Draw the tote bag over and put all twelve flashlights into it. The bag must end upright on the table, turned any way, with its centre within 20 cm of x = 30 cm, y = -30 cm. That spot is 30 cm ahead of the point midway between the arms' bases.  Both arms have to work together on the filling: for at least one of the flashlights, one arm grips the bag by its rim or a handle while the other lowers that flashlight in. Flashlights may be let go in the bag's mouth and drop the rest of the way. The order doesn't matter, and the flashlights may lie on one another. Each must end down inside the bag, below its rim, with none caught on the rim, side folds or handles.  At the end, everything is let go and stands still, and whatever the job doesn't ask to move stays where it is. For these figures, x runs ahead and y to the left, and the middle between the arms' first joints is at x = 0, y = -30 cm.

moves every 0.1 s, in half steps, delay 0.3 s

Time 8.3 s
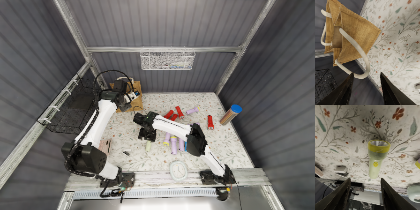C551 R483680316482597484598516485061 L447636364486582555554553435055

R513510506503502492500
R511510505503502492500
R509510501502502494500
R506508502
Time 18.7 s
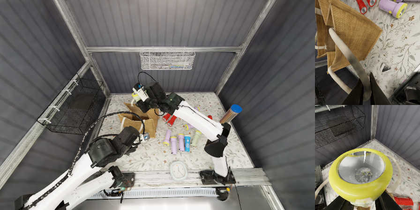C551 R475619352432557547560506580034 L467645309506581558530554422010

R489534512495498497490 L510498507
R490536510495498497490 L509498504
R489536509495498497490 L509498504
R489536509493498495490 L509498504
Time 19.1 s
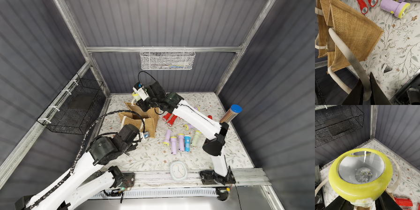C551 R475620354433557547560506580034 L467646310506581558530554421010

R489536509495498497490 L509498504
R492532509495498497490 L509498504
R495522504 L509498504
R496512502 L509498504
R497506500 L510498502
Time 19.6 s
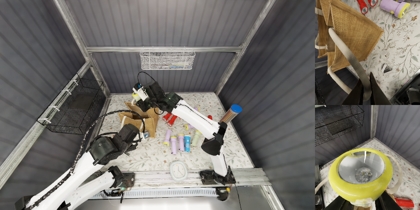C551 R474623355433559545560506580034 L467646311506581558530554421010

R497506500 L509498501
R497504500 L509498501
R500502500 L507498500
L507498500
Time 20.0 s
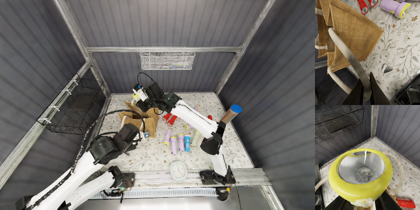C551 R474624355433559545559507580034 L467646311506581558530554421010

L506498499
L506498499
L504498498
L504498498
L504498498
L504498498
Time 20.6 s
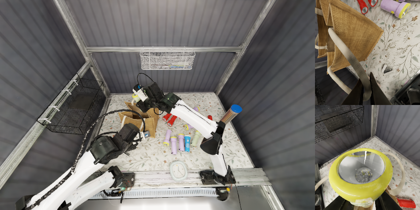C551 R474625355433560544559507580034 L467646311506581558530554421010

R500496500 L504498498
L504498498
hold
R493522495
R486548492
R491570492501502498490
R499554494507504500490
R499506494511504508490
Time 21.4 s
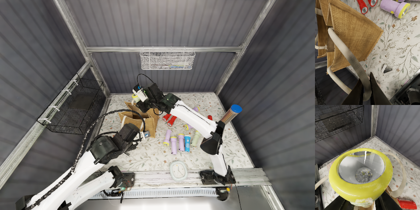C551 R473631355434562543559507580034 L467646311506581558530554421010

R495466497515504513490
R500470497510504510490
R500474497508502506490
R500474493505502503524
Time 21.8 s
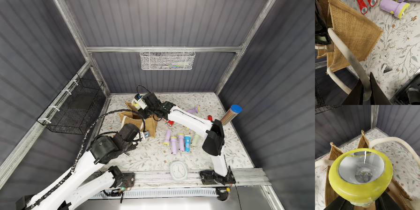C551 R473643355436563544560506580034 L467646311506582557530554421010

R501474491503502502524
R503474492503502502521
R505476489
R505476489
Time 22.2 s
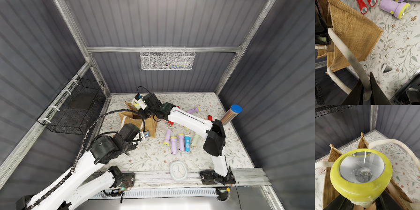C551 R472643356435561545560505580057 L467646311506582557529553421010

R504478491
R529468479492504501500
R554464472482506502500
R576470465472510502500
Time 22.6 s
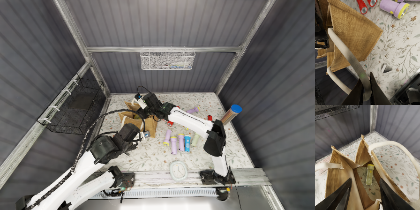C551 R472641355434559547560504580057 L467646311506582557529553421010

R586482465463514504500
R591502468457516502500
R591520471451518500500
R589532470448518498500
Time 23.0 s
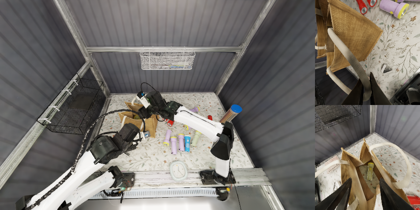C551 R480631349434560545563511577057 L467646311506582557529553421010

R587532466447520499500
R586536465445522498500
R584540463443526497500
R577548466443528494500
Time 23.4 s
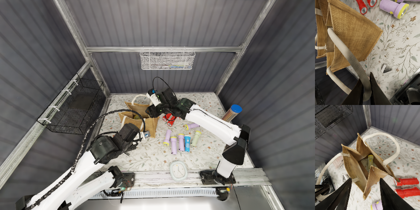C551 R494630346437566540569526567057 L467646311507582557529553421010

R571558469442528492500
R562570470444530490494
R558576472443532487494
R554584472444532486500
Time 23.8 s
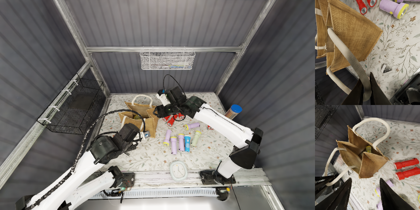C551 R505632342441574533577539551057 L467646311507582557529553421010

R549586475447532485500
R542598478447534482500
R536608479446534479500
R531618483448534476500
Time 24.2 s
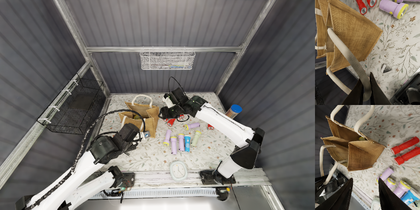C551 R513640339449583524585543530051 L467646311507582557529553420010

R531630483448532473500
R531632483449532472500
R532628486452534471500
R528596488463526476500
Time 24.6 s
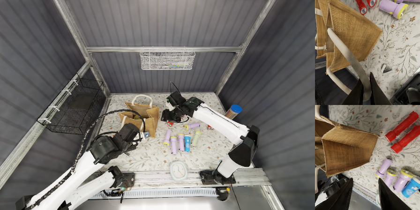C551 R516651337459590515591541509051 L467646311507582557529553420010

R529588486464524478500
R529582486467524477500
R529586486467524477500
R529576486470518479500
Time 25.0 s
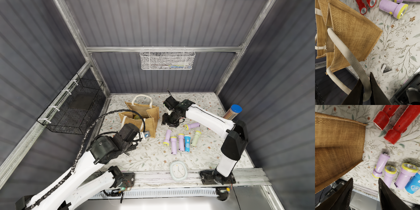C551 R518663336467594505594533493051 L467646311507582557529553420010

R529568486473516479500
R528562488475514480500
R528562488477514481500
R528560488477514481500
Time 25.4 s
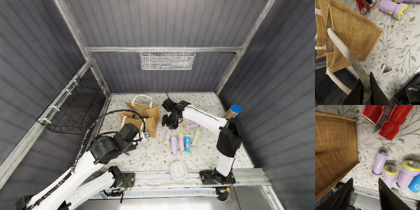C551 R518669336472596501595528483051 L467646311507582557529553420010

R528554488478512482500
R528554488478512482500
R528554488479512481500
R528554488479512481500
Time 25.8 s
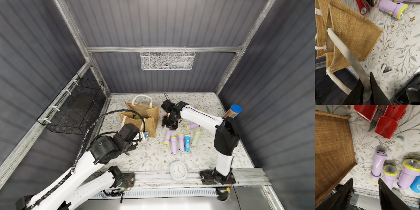C551 R519673336475597497595524478051 L467646311507582557529553420010

R528546488480510484500
R527540489483508486500
R525534488485506487500
R525532488485506487500
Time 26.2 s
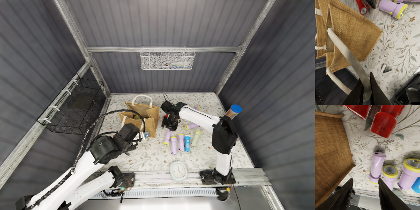C551 R519676335477597495594521474051 L467646311507582557529553420010

R525532488485506487500
R525532488485506487500
R522530489486504488500
R516520491491502492500
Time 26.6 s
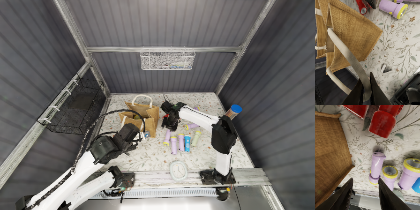C551 R520677335478597494594520473051 L467646311507582557529553420010

R507508493495500497500
R502500497
hold
hold
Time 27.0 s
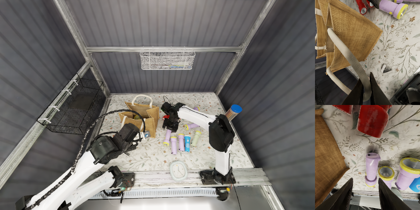C551 R522681334482598489595514471051 L467646311507582557529553420010

hold
hold
R500520500
R502542501500496500500
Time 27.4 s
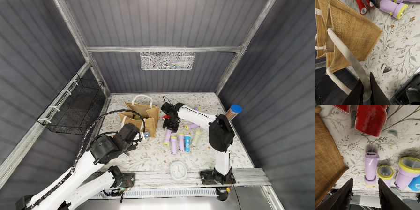C551 R523681334483598489595513471051 L467646311507582557529553420010

R502562501
R497570505
R492564509505496503500
R489554512507496505500
R484540516507496507500
R483532517507496505500
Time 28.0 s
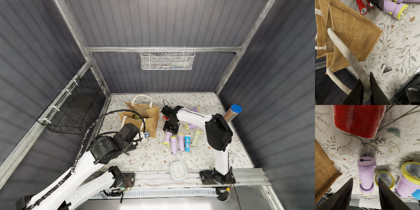C551 R524691332485598486595510470051 L467646311507582557529553420010

R485520514507496505460
R490514510505496503460
R491512506502496504465
R491512506502496504465
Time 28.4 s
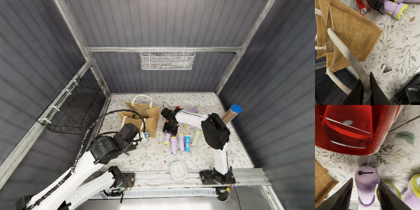C551 R523695334484598488595512471036 L467646311507582557529553420010

R491512506502496504465
R488466506507494507490
R485420507509492511490
R476376510518486523490
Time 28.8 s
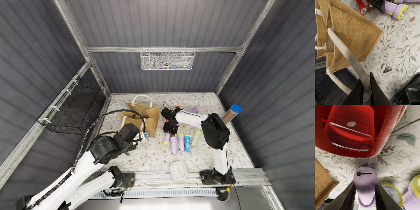C551 R523695334484598488595512471036 L468646311507582557529553420010

R468336514529482532490
R472354509525486530490
R468356507528484534490
R468370504528480534490
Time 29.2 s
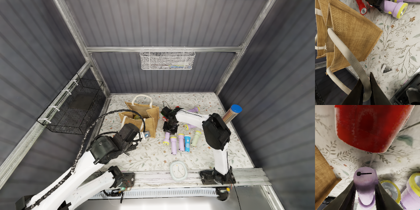C551 R522688335480598492595517476036 L468646311507582557529553420010

R464364502531476536490
R459348506537474541490
R453340508542474544490
R449336513547474545490
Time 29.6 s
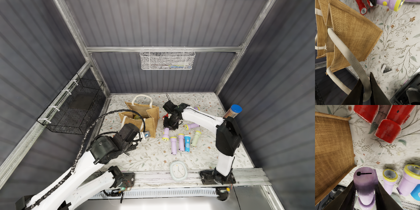C551 R519672337468595501594532485036 L468646311507582557529553420010

R446340514548474546490
R444340514550472544490
R442342510552470544490
R440340509555470543490
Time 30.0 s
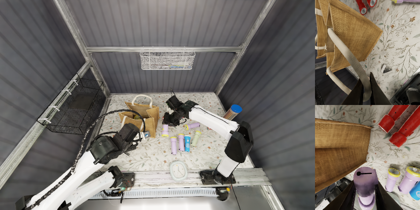C551 R515657338454588512589546501036 L468646311507582557529553420010

R439340507558470543490
R451364505545476536490
R451360505548476536490
R447358507553476537490
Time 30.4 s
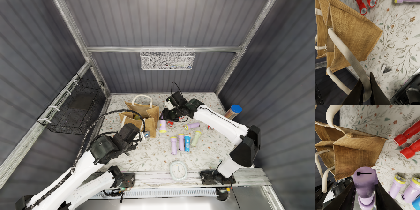C551 R510644341441578521581555520036 L468646311507582557529553420010

R441348505559474538490
R450360502549478534490
R447356502555478533490
R444354507558476533490
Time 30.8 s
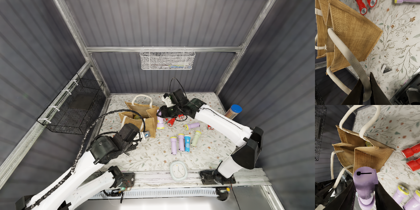C551 R504636343433570526574557536036 L468646311507582557529553421010

R432356511565474529490
R423360517568474525490
R415384524569476516490
R412410529568478508490
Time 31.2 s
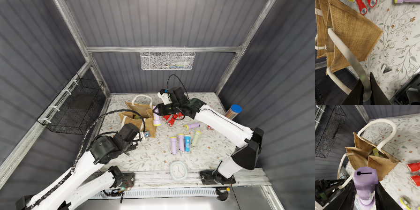C551 R498626344426559531565554553036 L468646311507582557529553421010

R415432528566480500490
R418440531565480494490
R426458526561482489490
R433470519557482484490
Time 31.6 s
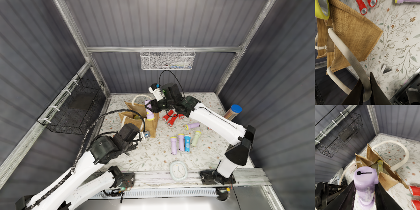C551 R485620348421551535557538573035 L467646311507582557530553421010

R445496508549482475490
R453512504544480472490
R467522499534482475490
R476520496526486479490
